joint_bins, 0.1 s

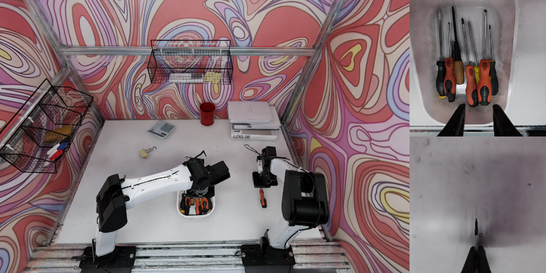R joints -6 96 51 -38 -1 -6, 290 -332 19, 12 0 -99, 0 -100 0, 2. L joints -65 115 101 -70 -13 -64, 211 -50 126, 25 1 -97, 1 -100 -1, 30. Camera -122 -57 883, 64 -1 -77, -1 -100 0

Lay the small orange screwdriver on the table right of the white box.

128 128 128 128 127 127 0 128 128 128 128 128 128 84
